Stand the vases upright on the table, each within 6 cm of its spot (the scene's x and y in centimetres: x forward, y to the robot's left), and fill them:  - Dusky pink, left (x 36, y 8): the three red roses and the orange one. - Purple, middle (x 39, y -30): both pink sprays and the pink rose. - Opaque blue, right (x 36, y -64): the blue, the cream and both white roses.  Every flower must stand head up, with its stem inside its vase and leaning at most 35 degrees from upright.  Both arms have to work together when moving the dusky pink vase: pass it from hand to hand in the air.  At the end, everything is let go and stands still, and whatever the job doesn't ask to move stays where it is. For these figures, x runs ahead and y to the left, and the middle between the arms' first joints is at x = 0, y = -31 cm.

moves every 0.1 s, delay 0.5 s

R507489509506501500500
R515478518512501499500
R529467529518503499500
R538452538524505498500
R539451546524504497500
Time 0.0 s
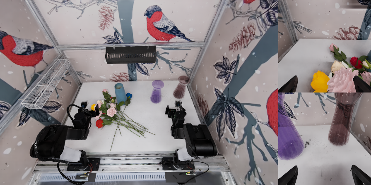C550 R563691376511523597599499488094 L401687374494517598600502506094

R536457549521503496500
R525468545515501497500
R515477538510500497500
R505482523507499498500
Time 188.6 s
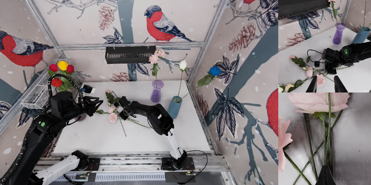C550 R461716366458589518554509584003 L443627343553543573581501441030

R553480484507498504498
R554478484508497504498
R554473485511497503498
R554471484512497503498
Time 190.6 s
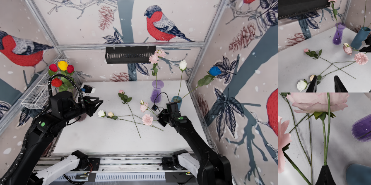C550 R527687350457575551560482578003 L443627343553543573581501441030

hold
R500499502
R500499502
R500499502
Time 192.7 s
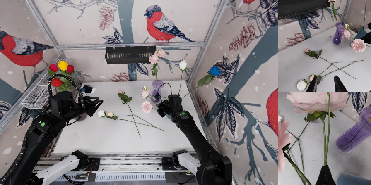C550 R525666364455558568575484564003 L443627343553543573581501441030

R508411547523517522498
R509409545525516521498
R512406544527515520498
R513404542529514520498
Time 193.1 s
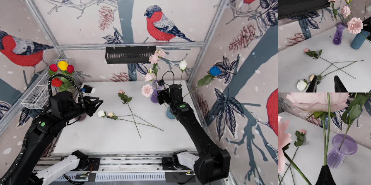C550 R526646379460540582588490547003 L443627343553543573581501441030

R515405542532514521498
R517407541533514521498
R517422539532513520498
R518435535530512518498
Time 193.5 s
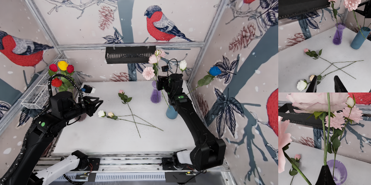C550 R527625393467518592594500534003 L443627343553543573581501441030

R516457528523510515498
R514472523517508512498
R511476510512506509498
R510475501510505507498
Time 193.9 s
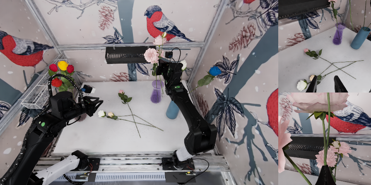C550 R529604408475490596596508526003 L443627343553543573581501441030

R509474495509504505498
R509473494508504505498
R508477495507504504498
R508479496506504504498
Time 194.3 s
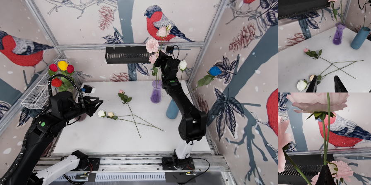C550 R530599420483473595597515522003 L443627343553543573581501441030

R507483496505503503498
R504491498502502502498
R502499500
R501502501
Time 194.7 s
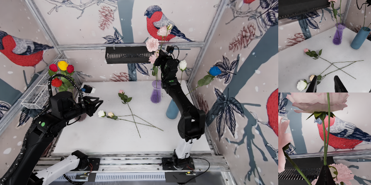C550 R531597421484470594596516521003 L443627343553543573581501441030

R499503501
R499503501
R499503501
R499502501
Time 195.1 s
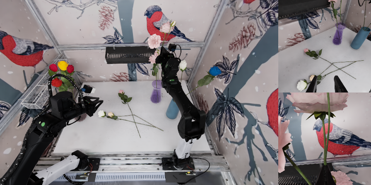C550 R533592420488464593597518519003 L443627343553543573581501441030

R499502501
R499502501
R499503501
R499502501
R499502501
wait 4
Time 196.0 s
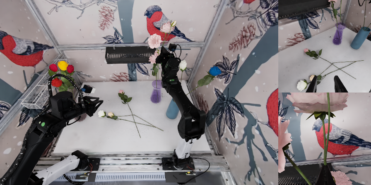C550 R533592420489464593597518519003 L443627343553543573581501441030

R500505495502500501498
R501511490503500501498
R501522489503500501498
R501527487503500502498
